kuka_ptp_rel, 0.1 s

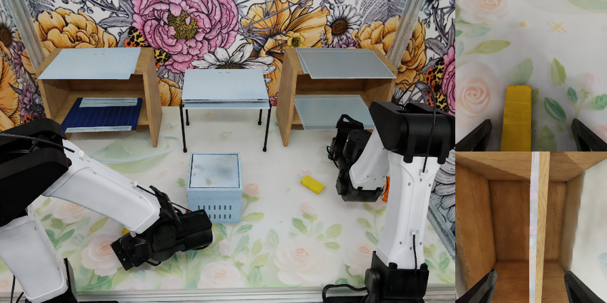R joints -4 121 37 82 7 90, 478 -352 112, 98 -18 -2, -2 0 -100, 71. L joints -65 92 35 -42 -43 -108, 181 187 24, 57 40 -72, 62 -78 6, 89. Camera -246 11 664, 75 -3 -66, -3 -100 2

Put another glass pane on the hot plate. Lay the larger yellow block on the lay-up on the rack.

R: GRIP(70.0)
L: PTP_REL {A1 0.05, A2 0.21, A3 -0.06, A4 0.31, A5 0.06, A6 0.12}
